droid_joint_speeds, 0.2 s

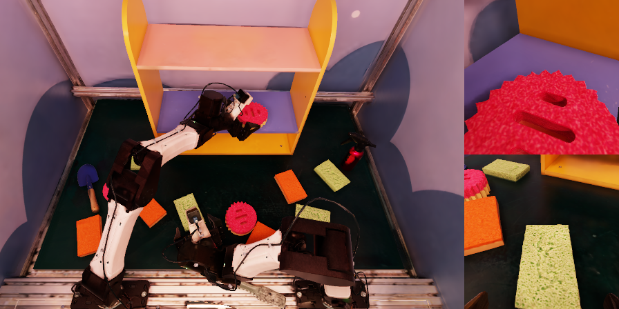R joints 82 111 48 21 47 33, 185 88 58, 80 39 -46, 43 -90 -1, 97. L joints -29 135 106 7 28 11, 533 -84 160, 48 -81 -35, -86 -51 0, 97. Camera -104 -4 857, 57 -2 -82, 0 -100 3

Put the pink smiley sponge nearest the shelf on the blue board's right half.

[0.00, 0.00, 0.00, 0.00, 0.00, 0.00, 0.00, 0.00, -0.03, -0.02, -0.02, 0.00, 0.00, 0.00]
